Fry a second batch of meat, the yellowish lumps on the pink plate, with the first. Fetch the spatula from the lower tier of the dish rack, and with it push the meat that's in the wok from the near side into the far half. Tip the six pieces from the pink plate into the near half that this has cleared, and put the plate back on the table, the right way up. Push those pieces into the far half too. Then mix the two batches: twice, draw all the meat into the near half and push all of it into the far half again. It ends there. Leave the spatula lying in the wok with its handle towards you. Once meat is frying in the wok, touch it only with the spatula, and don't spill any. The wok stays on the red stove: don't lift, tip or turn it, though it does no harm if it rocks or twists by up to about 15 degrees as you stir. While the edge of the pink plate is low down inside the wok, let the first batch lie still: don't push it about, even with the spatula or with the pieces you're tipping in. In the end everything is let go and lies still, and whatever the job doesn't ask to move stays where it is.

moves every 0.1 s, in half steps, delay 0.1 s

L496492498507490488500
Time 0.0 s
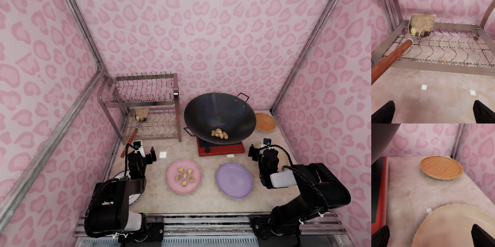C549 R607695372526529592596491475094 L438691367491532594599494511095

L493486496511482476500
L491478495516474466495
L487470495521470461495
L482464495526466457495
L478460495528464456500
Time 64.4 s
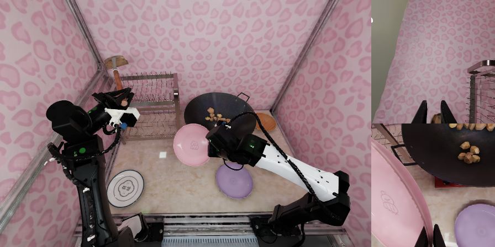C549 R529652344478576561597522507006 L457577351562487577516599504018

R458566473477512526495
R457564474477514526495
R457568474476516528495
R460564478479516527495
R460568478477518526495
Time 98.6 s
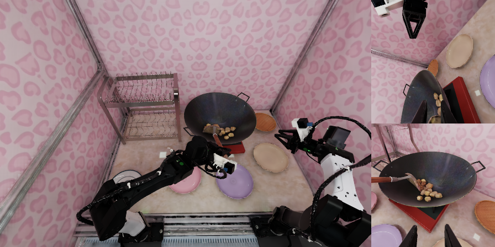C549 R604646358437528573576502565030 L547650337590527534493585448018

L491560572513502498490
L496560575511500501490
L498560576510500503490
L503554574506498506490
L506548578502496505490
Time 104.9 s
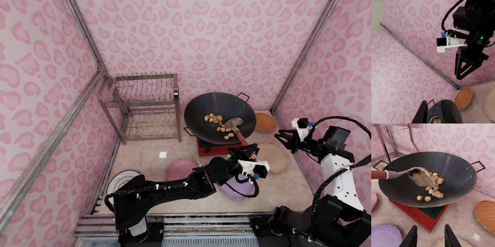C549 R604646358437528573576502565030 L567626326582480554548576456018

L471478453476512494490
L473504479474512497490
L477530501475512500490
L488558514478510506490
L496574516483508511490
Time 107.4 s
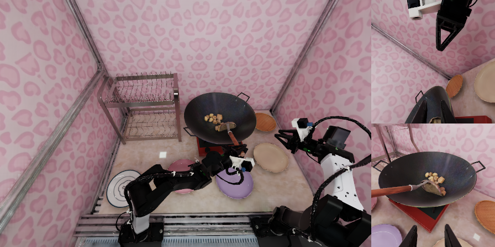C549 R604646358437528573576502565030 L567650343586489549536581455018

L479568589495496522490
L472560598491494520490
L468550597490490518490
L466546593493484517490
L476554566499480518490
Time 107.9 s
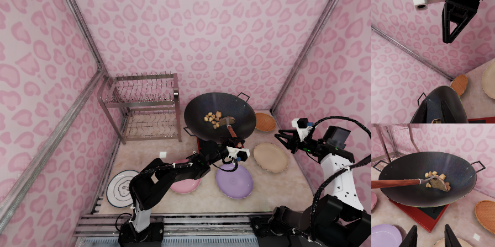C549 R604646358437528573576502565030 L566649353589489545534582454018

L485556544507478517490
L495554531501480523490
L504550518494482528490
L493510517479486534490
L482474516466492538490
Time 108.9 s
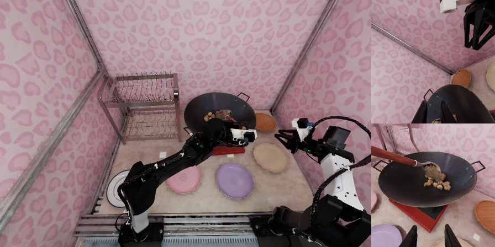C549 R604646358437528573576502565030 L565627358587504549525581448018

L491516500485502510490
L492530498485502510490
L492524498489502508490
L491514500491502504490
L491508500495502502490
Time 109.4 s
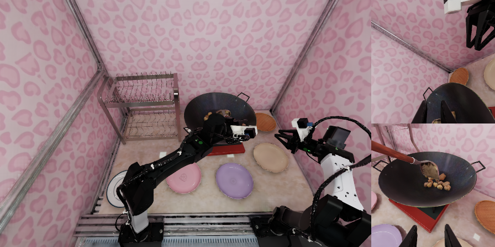C549 R604646358437528573576502565030 L565626358587509549523580445018

L494504499
L495502497
L497500496
L497498496
L497498496
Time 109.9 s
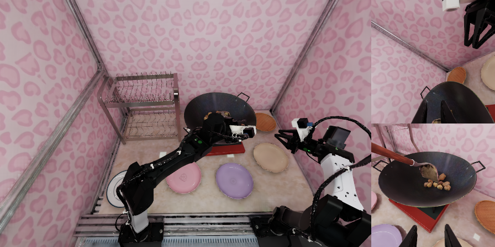C549 R604646358437528573576502565030 L564627358587511548522579442018

L496498498
hold
L498504499
L500508500
L502508501
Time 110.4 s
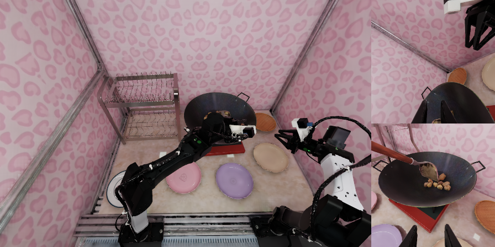C549 R604646358437528573576502565030 L564626357587510548522579443018

L501506503
hold
hold
hold
L494516477513500505490
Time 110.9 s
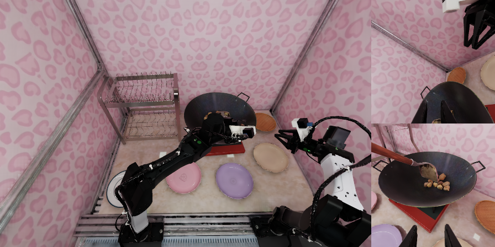C549 R604646358437528573576502565030 L564627357587511548522579442018

L488530450527502508490
L488526450527502508490
L489514444534504505490
L490500442538504500490
L487494452535502498490
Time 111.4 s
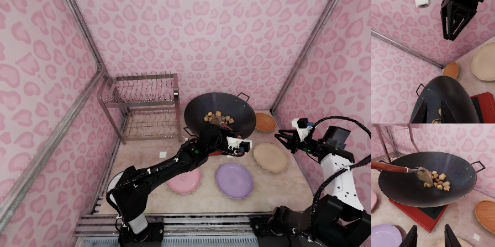C549 R604646358437528573576502565030 L560638350588514546514584448018

L495504459521500500490
L501512464508500498490
L503526477499498497490
L505534491494500499490
L506528506493498496490
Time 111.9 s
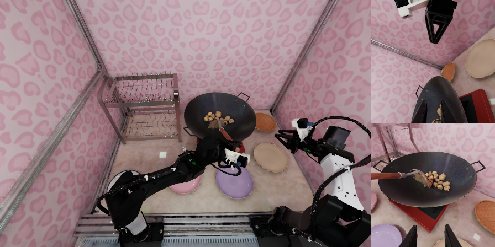C549 R604646358437528573576502565030 L559644341589514544510587452018

L507524513494498494490
L509528509496498495490
L509538512
L509544514
L509550514
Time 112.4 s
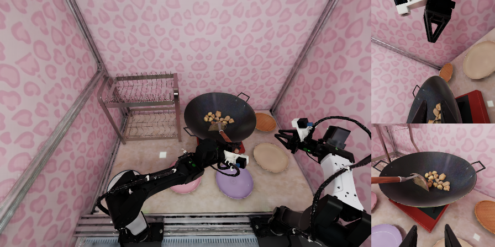C549 R604646358437528573576502565030 L558646341589512544513586450018

L504558518501500503490
L500562521504502502490
L495560534509502505490
L491562545509502509490
L491562554509502512490
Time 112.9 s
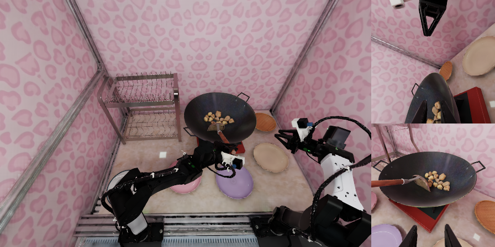C549 R604646358437528573576502565030 L557652344589511544513587453018

L491562559509502514490
L494560562508500515490
L495558568505496516490
L494550579502490517490
L493544585500486516490
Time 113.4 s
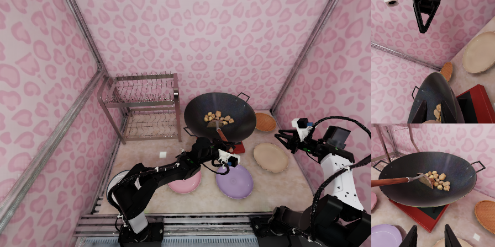C549 R604646358437528573576502565030 L556655349592510539509589456019

L493528571500484513490
L497514555499484511490
L502496535493484508490
L508480523489484508490
L510442519479484505490
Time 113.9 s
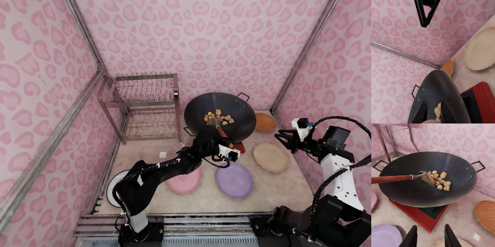C549 R604646358437528573576502565030 L557654354591513539507589454018

L512408516470484504490
L510382515471488498490
L509370509473492495490
L507390504483496493490
L507418504489496494490
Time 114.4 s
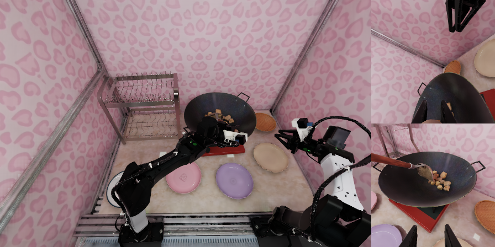C549 R604646358437528573576502565030 L559634358589515544513583445018

L506466501491498500490
L506498501491498504490
L505512503493498505490
L506510501494498503490
L508502502
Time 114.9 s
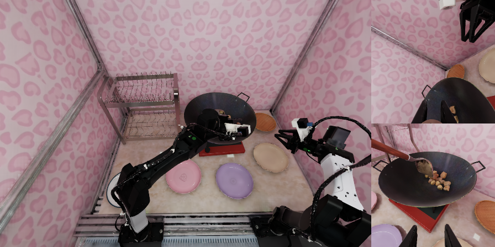C549 R604646358437528573576502565030 L559626358589515544515581443018

L508500502
L507498504
L507498504
L508504502
L508512502
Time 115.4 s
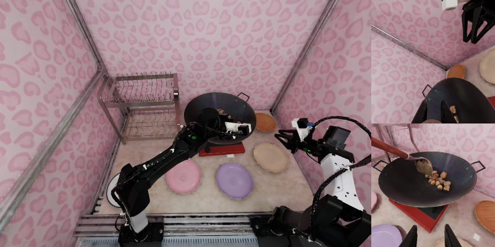C549 R604646358437528573576502565030 L559624358588514545516580443018

L505516503
L503512504
L501506503
hold
hold
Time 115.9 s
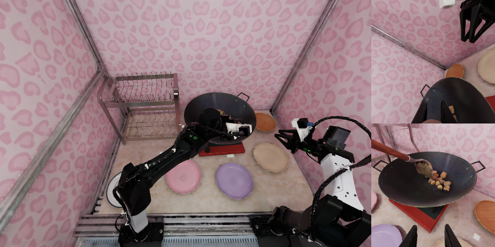C549 R604646358437528573576502565030 L560626359588516544515580442018

hold
L506498531506498510490
L512498559511498522490
L514498562513498523490
L502512572520498527490
L494528574523500528490
L493540580528504524490
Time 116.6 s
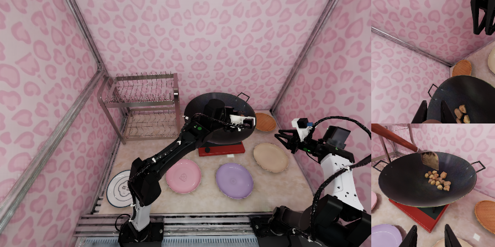C549 R604646358437528573576502565030 L564623368586519547510585448018

L488546582529506518490
L486558568518506512490
L492552557511504506490
L501540537504504500490
L507530524497504496490
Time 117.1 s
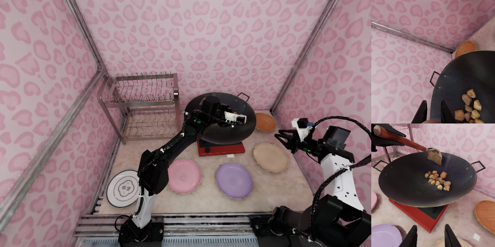C549 R604646358437528573576502565030 L561636384583525550501589455018

L508518515496504495490
L505512512496502495490
L501504512497502494490
L496506512495500493490
L496510512494498494490
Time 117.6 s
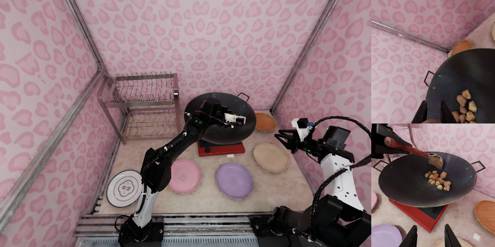C549 R604646358437528573576502565030 L562641386583526549501587451018

L496516512492498493490
L496524503491498495490
L498532495491496495490
L499540481489496494490
L497542469485496494490
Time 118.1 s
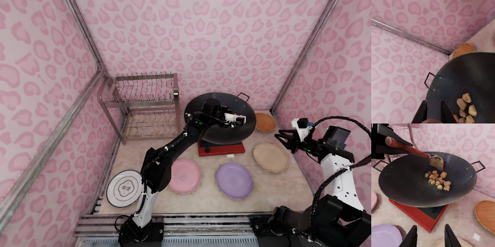C549 R604646358437528573576502565030 L563641386584523549505587451018

L492542457481494494490
L491540450477494492490
L492540439473494490490
L492542434472494489490
L492540430470496488490
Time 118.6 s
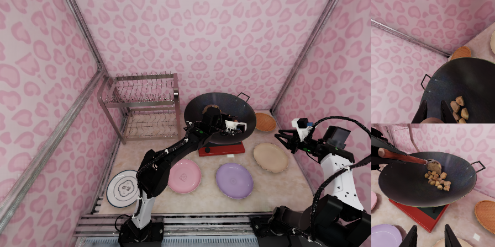C549 R604646358437528573576502565030 L564645379584519550510586451018

L491538429466496486490
L490536426466496486490
L493538421464498487490
L498542415460500490490
L504544409457502491490
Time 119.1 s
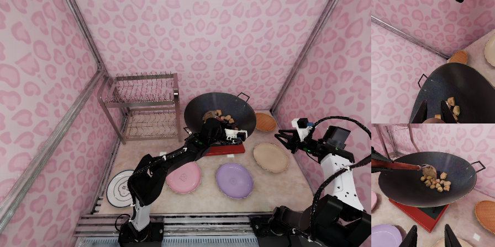C549 R604646358437528573576502565030 L562646369584514553518584449018

L509546403456504492490
L514548398455506494490
L518546396455506499490
L517544398456508501490
L517546405457510504490
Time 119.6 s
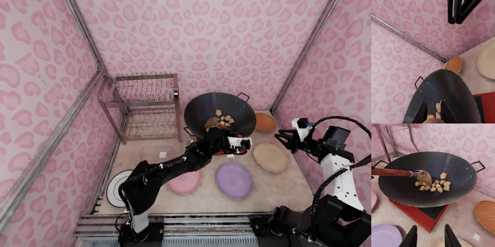C549 R604646358437528573576502565030 L564645357583512555524581446018

L514550412458512507490
L508540443458514511490
L504528468457516513490
L500500496459516512490
L497478519463514510490
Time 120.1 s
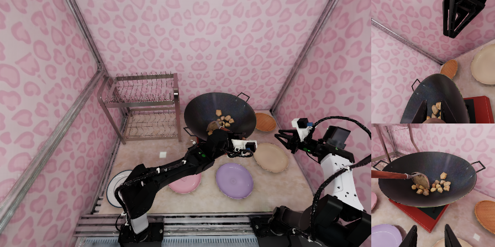C549 R604646358437528573576502565030 L566641352584516553522578442018

L496466525478512506490
L497460523494514503490
L489468517512514502490
L482470517525514500490
L482486516528512499490
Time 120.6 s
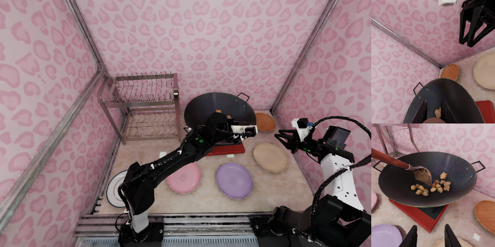C549 R604646358437528573576502565030 L565630357586518548520574436018

L484488512527512496490
L487494507524510497490
L492498502517510498490
L492500502514508499490
L492502502510506499490
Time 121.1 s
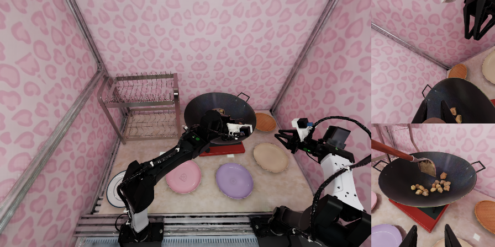C549 R604646358437528573576502565030 L562629361588512546518581444018

L491510504509504500490
L492512502506504501490
L493510501506504501490
L494506499505504498490
L495506497505504498490
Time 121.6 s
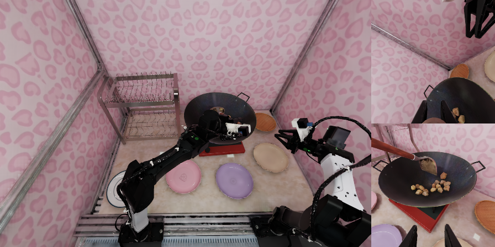C549 R604646358437528573576502565030 L561629362588511546518582446018

L495506497
L495504497
L496500498
L496494498
L497490496
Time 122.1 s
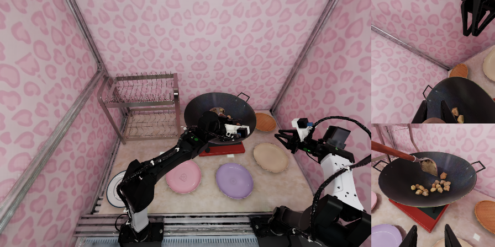C549 R604646358437528573576502565030 L561631362589511545517583446018

L497492496
L497494496
L496494498
L496494498
L496492498
L498494499
L498492499
L498492499
L498494499
L498494499
L498494499
L498494499
L498494499
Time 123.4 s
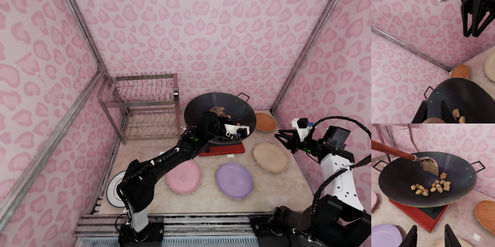C549 R604646358437528573576502565030 L561630362589510544517583447018

L498496499
hold
hold
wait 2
L489482499498508487490
L478464495498518474490
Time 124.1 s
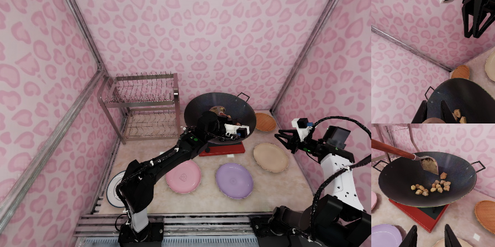C549 R604646358437528573576502565030 L561629362589509544518583447018

L465448493498526462490
L462438486500532454490
L465442485501536453490
L466448484502536454490
L465462488501536455490
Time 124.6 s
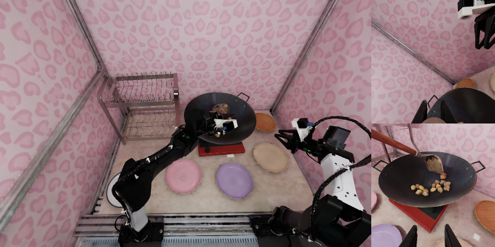C549 R604646358437528573576502565030 L552622364593491534528577442018

L466478495500534457490
L473504513498530462490
L482534529495528468490
L497560555492520477490
L510568574492512485490
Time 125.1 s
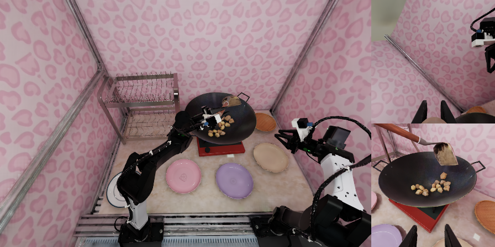C549 R604646358437528573576502565030 L544615366592467519538570440018

L514550567494506490490
L515538565496504491490
L515536569495504493490
L514536562494502494490
L510560567482504499490
